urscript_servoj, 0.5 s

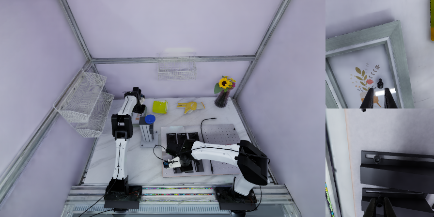R joints 64 100 66 -56 2 -35, 136 -33 60, 2 -1 -100, 99 15 2, 8. L joints -2 147 137 -66 1 10, 548 276 49, 22 -3 -97, -22 -97 -3, 15. Camera -117 64 879, 65 3 -76, 2 -100 -3
servoj([1.1184, 1.7376, 1.1462, -0.9689, 0.0322, -0.6046]) # right
rq_move(233) # right
servoj([-0.0380, 2.5668, 2.3847, -1.1549, 0.0159, 0.1831]) # left
rq_move(215) # left

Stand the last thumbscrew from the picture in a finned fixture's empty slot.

servoj([1.1141, 1.7184, 1.1043, -0.9850, 0.0291, -0.6301]) # right
rq_move(255) # right
servoj([-0.0457, 2.5753, 2.3717, -1.1017, -0.0025, 0.1903]) # left
rq_move(214) # left
